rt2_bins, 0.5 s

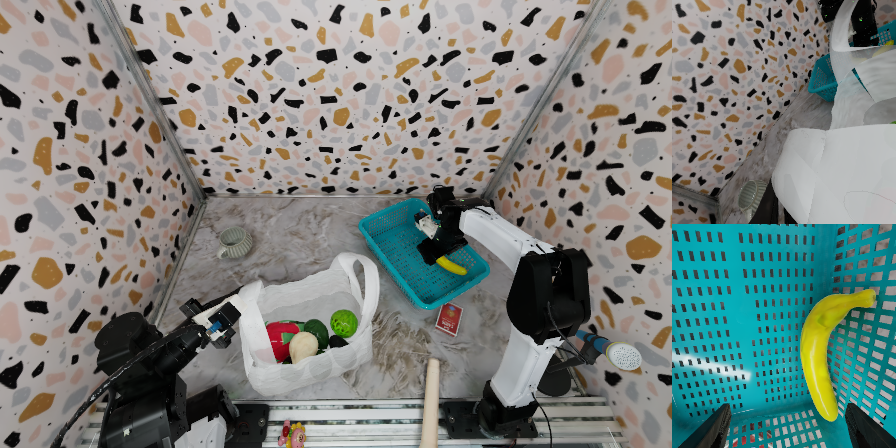R 404 -263 101, 18 -15 -97, 43 -88 21, 82. L 184 235 302, 82 -55 -17, -53 -62 -59, 6. Camera -54 60 794, 64 -2 -77, -1 -100 1

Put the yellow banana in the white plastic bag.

0 128 127 127 128 129 128 53 128 128 128 128 128 128 255
